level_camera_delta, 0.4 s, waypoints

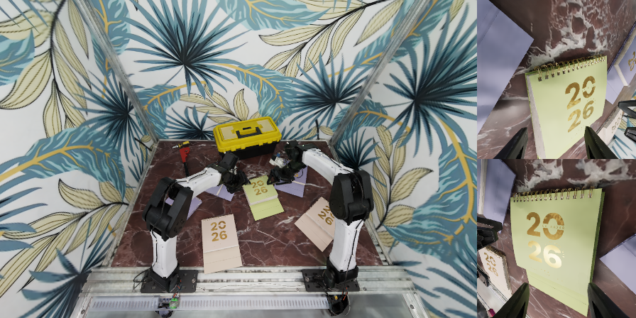R 180 718 421, -52 85 -10, 81 53 24, 60. L 40 739 416, 57 80 18, 76 -60 25, 59. Camera 797, 1 78 62, 100 -1 0

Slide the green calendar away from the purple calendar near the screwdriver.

R501508520493496501501 L500497500501500499499
